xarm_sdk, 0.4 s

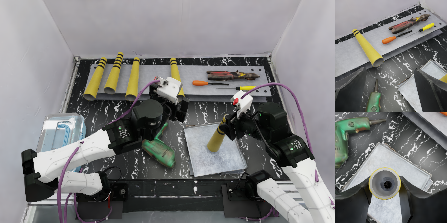R 193 -170 243, 64 60 -48, 68 -73 -1, 35. L 236 9 348, 86 -49 -12, -49 -87 -3, 72. Camera -174 33 940, 51 1 -86, 0 -100 -1
right.set_servo_cartesian([192.9, -169.8, 243.3, -179.3, -61.5, 42.2])
right.set_gripper_position(328)
left.set_servo_cartesian([235.8, 8.9, 347.9, -164.5, -82.6, -45.1])
left.set_gripper_position(673)

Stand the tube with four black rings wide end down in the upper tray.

right.set_servo_cartesian([192.0, -169.8, 236.2, -178.9, -60.9, 41.9])
right.set_gripper_position(450)
left.set_servo_cartesian([235.8, 8.9, 348.0, -164.5, -82.6, -45.0])
left.set_gripper_position(681)
